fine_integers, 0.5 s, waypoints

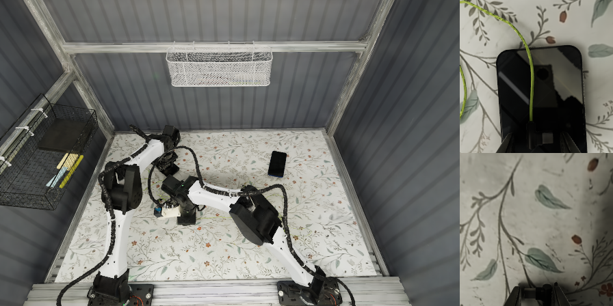R 253 124 14, -4 23 -97, 100 9 -2, 26. L 526 252 27, 30 32 -90, 70 -71 -1, 37. Camera -121 -57 882, 64 0 -77, -2 -100 -1
25262,12361,1424,-19947,-21720,-2131,2576,52605,25207,2653,-26790,-10951,-6104,3718

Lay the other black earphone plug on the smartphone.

25272,12305,1299,-19982,-21759,-2098,1410,52685,25189,2673,-26796,-10965,-6152,3794
